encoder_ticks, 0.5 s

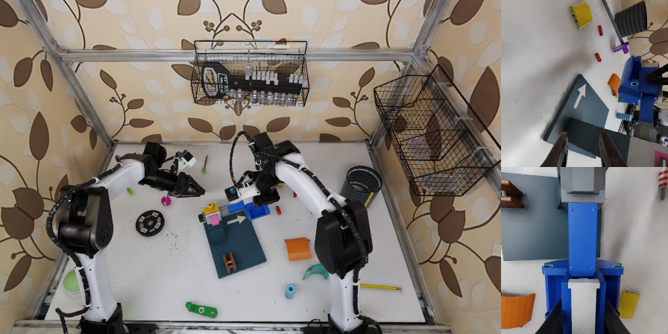R joints 27 114 105 -70 -14 -83, 355 -71 157, 5 31 -95, 92 35 16, 32. L joints -7 120 90 -50 55 7, 405 115 125, 0 -83 -56, -34 -53 78, 28. Camera -112 -78 901, 63 3 -78, 2 -100 -2
2357,3349,3245,1251,1885,1100,32,1970,3408,3071,1484,2678,2132,28

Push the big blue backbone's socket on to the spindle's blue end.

2364,3346,3241,1255,1886,1108,0,1970,3408,3071,1484,2678,2132,28
